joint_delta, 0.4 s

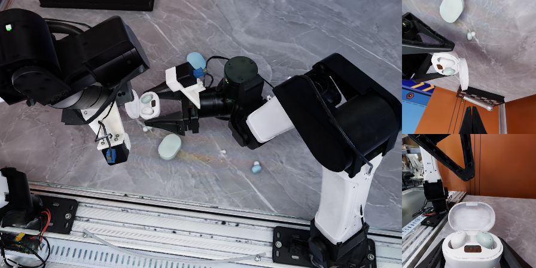R joints 40 113 39 71 -63 -1, 207 65 130, -23 97 -2, 97 23 -1, 59. L joints -60 74 74 -75 -24 101, 187 118 209, 49 0 -87, -33 92 -19, 0. Camera -99 -70 701, 42 5 -91, 13 -99 0

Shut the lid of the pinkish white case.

R486475493495454511487 L499484458538511516500
